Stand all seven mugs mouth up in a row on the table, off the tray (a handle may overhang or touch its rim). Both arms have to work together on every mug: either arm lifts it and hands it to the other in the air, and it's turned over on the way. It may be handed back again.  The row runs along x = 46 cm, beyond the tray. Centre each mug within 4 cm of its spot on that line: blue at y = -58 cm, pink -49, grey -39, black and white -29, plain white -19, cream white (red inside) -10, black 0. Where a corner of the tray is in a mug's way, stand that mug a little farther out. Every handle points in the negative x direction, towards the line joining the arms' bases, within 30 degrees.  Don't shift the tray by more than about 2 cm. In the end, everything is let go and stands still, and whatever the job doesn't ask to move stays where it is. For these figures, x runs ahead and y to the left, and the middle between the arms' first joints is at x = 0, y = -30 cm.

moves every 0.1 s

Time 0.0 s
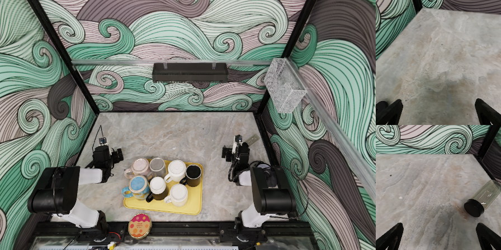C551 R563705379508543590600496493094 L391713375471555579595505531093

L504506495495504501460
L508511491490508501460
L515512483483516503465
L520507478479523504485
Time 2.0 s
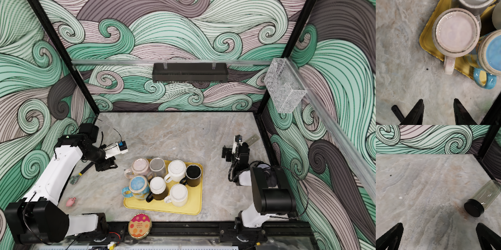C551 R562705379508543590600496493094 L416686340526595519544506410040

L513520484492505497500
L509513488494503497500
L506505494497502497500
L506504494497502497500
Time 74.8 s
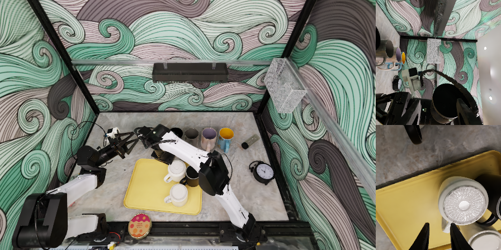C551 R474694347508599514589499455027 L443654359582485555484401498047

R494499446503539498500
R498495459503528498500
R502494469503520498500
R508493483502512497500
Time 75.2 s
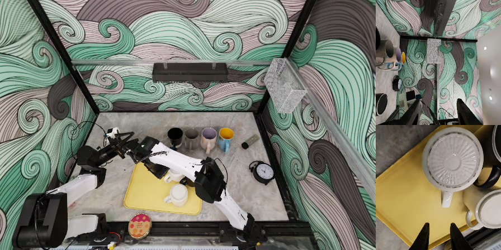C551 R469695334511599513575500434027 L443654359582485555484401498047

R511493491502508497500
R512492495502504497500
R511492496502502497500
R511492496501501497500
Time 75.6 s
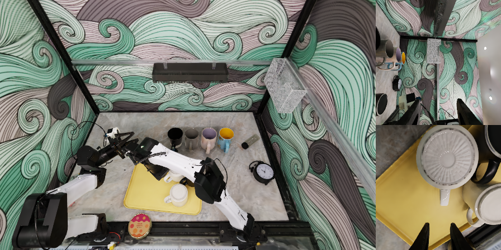C551 R469695334512598513571500430027 L443654359582485555484401498047

R511492496501500497500
R510492497501500497500
R507492498
R504494499
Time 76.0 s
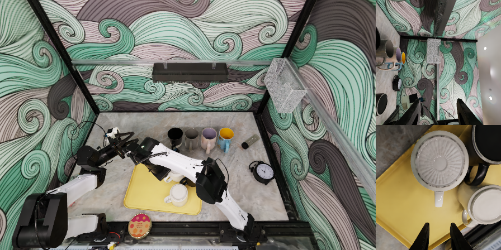C551 R471694333515598513571499430027 L443654359582485555484401498047

R501497500
hold
hold
hold
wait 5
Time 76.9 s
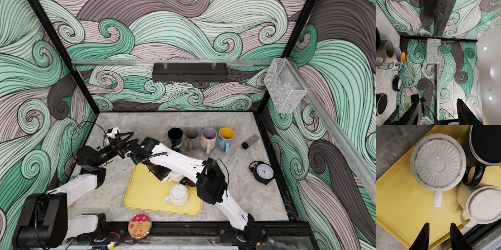C551 R472693333515598514571499430027 L443654359582485555484401498047

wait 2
R500502500
R500502500
R500502500
R500502500
R500502500
R496505502501500502513
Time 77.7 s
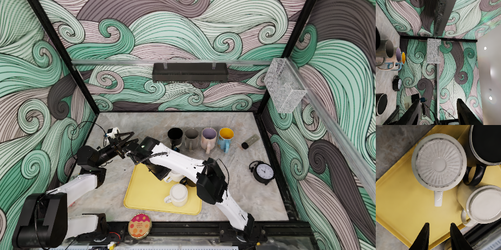C551 R472693333515598514571499430030 L443654359582485555484401498047

R492508504502501504513
R490520506502502504507
R489528507502502505500
R496535506501502503500
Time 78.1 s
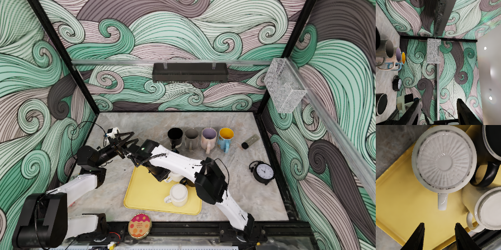C551 R471699334514598514571501429039 L443654359582485555484401498047

R501537506501501501500
R505530505500502500500
R506522505500501501500
R503512504
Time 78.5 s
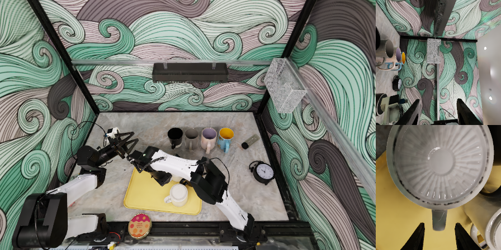C551 R472709333516598513571498429039 L443654359582485555484401498047

R502506504
R500499505
R501498505
R502498504
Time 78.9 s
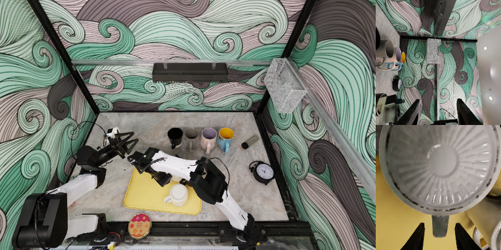C551 R472710333515598513570499429039 L443654359582485555484401498047

R502497503
R501496502
R500497500
hold
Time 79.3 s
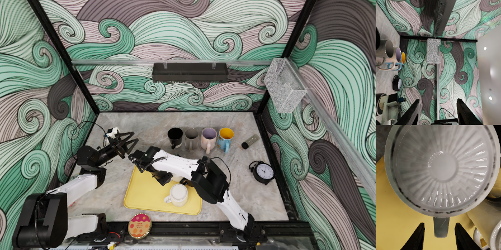C551 R472709334514598514570500428039 L443654359582485555484401498047

hold
hold
hold
R500501499500500499460 L501500500502500501500
R500501500500500499460 L502499500503500502500
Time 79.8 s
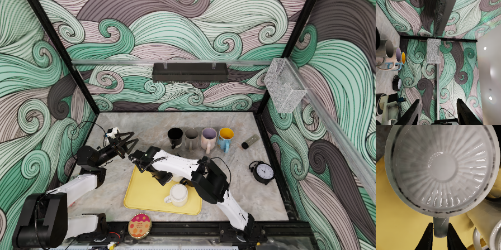C551 R473709334514598514570500429016 L443654359582485555484401498047

R500500500500500500482 L505500502506501503500
R500500500500500500486 L508502503508503504500
R500501500500500500486 L513506507511504506500
R500501500500500500486 L518509508512506507500
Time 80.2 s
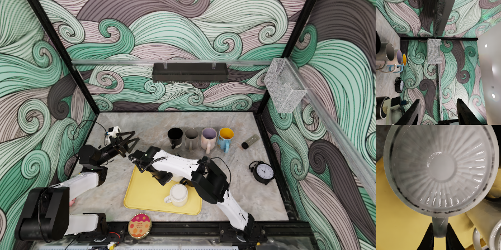C551 R473709334514598514570500429015 L445656361583485554486401493047

R502497498499501498490 L524513509514508508500
R505494496498501496490 L526515510515509508500
R502488497498501497490 L527518511515510508500
R499482499499501497490 L526518510514509507500
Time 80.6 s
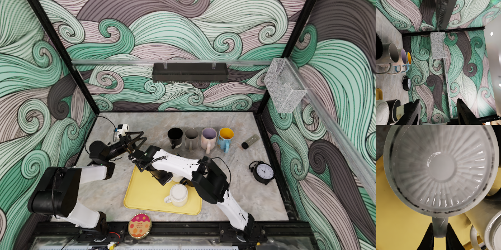C551 R473708334515598513570498429015 L451661365587486546491401487047

R497478500499501497490 L522515508513508506500
R498479499499501495490 L520514506511507505500
R498480499499500494490 L515511503508506504500
R497480499499500495490 L512509502506505503500
